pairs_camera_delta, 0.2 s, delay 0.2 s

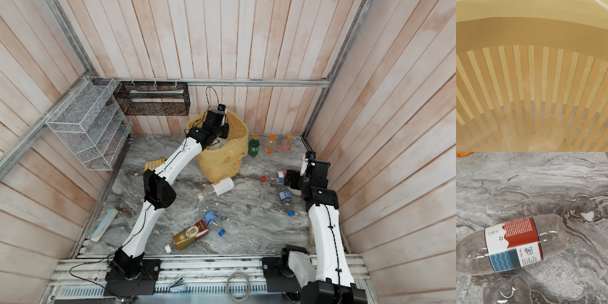R 298 101 777, 15 -12 98, 98 16 -13, 94. L -26 -128 938, 26 -32 91, 95 26 -18, 38. Camera 882, 1 -64 -77

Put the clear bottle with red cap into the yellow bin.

R: position x=+0 y=+0 z=+0 rotation rx=+0.0 ry=+0.0 rz=-0.1 grip=+1 | L: position x=-3 y=+2 z=+6 rotation rx=-0.9 ry=-0.2 rz=-0.1 grip=-6
